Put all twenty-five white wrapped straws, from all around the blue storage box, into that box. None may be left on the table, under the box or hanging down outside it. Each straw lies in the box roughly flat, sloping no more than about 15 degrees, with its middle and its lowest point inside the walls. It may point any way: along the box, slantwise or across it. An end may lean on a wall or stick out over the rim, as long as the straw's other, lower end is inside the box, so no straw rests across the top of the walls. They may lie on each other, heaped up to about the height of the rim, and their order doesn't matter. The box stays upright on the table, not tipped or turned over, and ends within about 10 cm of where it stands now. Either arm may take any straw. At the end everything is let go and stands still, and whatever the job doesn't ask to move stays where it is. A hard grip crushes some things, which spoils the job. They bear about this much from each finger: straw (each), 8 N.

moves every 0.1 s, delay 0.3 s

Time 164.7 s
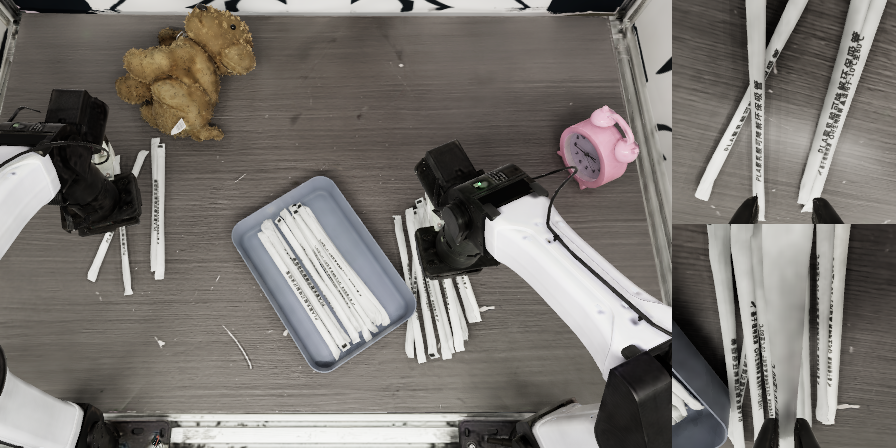C571 R535694304500600498599500517008 L414697321500600501597500525026

L492513495497501499500
L494511495497501499500
L496509494
L497507493
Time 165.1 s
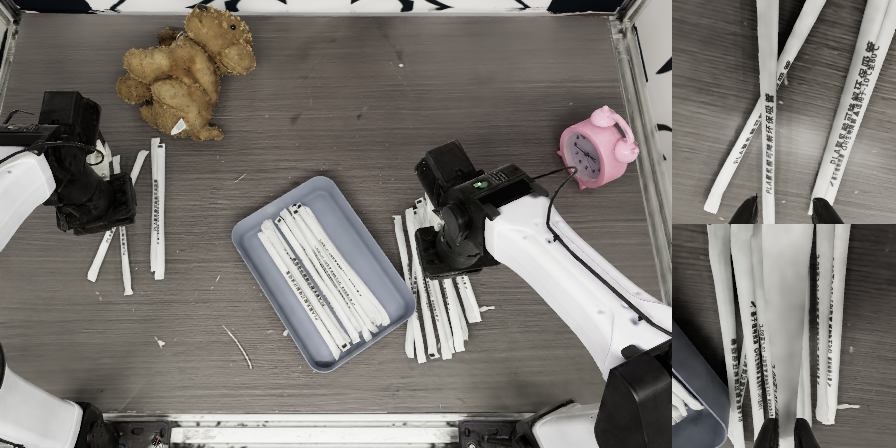C571 R535694304500600498599500517008 L412698322500600501597500523026

L497507493
L497507493
L497507493
L498506493
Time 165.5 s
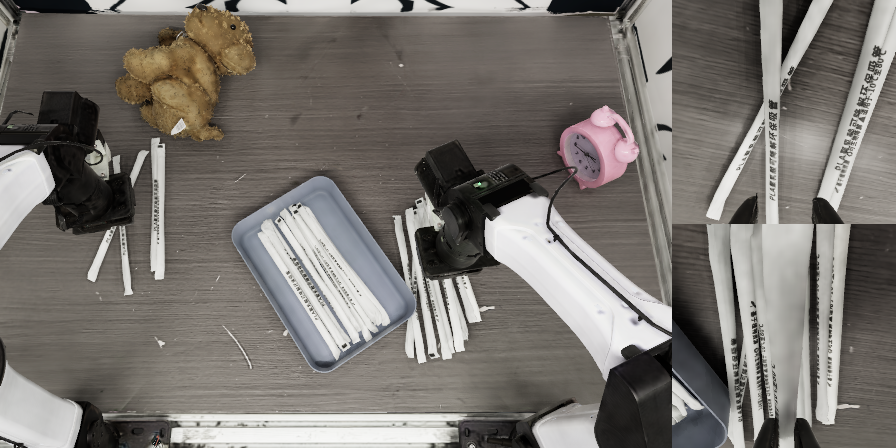C571 R535694304500600498599500517008 L411699322500600501597500523026

L500504495
L501501498
hold
hold
